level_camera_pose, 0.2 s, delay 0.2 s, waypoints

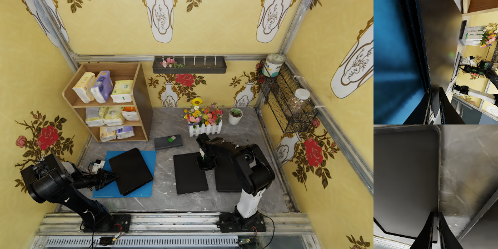R 87 867 398, -13 99 -2, 98 13 13, 9. L -385 847 346, 75 55 36, 48 -84 25, 13. Camera 882, -1 77 64, 100 1 0
R522717350487599498598513513009 L404712336575555536548416525013

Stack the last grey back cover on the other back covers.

R523710350487599498598513513000 L399712335571555544546416529028
